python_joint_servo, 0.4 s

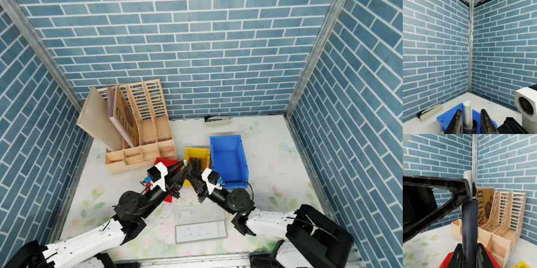R joints 46 83 23 73 -7 2, 260 -2 255, 57 79 23, 81 -59 0, 13. L joints -48 72 30 58 2 -2, 258 10 320, 62 -73 28, -77 -64 3, 18. Camera -61 -36 888, 62 -2 -79, -6 -100 -2
right.servo_j([0.799, 1.450, 0.408, 1.281, -0.130, 0.033])
right.gripper.move(0.013)
left.servo_j([-0.832, 1.253, 0.521, 1.016, 0.035, -0.039])
left.gripper.move(0.018)

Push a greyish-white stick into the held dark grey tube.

right.gripper.move(0.000)
left.servo_j([-0.833, 1.187, 0.491, 0.977, 0.032, -0.038])
left.gripper.move(0.019)
